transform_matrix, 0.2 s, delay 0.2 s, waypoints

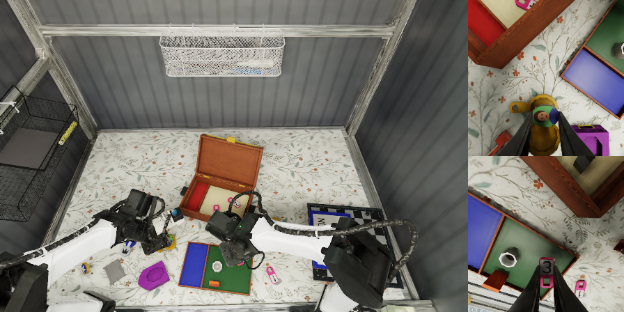R 174 -61 49, 18 8 -98, 39 -92 -1, 21. L 226 166 46, 19 -37 -91, -88 -48 1, 39. Camera -122 -49 882, 63 -1 -77, -2 -100 0
right matrix: 0.904 0.390 0.175 0.174 0.382 -0.921 0.080 -0.061 0.192 -0.005 -0.981 0.049; gripper: 0.021
left matrix: 0.437 -0.879 0.190 0.226 -0.796 -0.476 -0.373 0.166 0.418 0.012 -0.908 0.046; gripper: 0.039

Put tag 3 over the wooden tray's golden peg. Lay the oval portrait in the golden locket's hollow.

right matrix: 0.903 0.385 0.191 0.175 0.375 -0.923 0.084 -0.057 0.209 -0.005 -0.978 0.038; gripper: 0.000
left matrix: 0.434 -0.880 0.192 0.226 -0.797 -0.475 -0.374 0.166 0.420 0.010 -0.907 0.047; gripper: 0.000
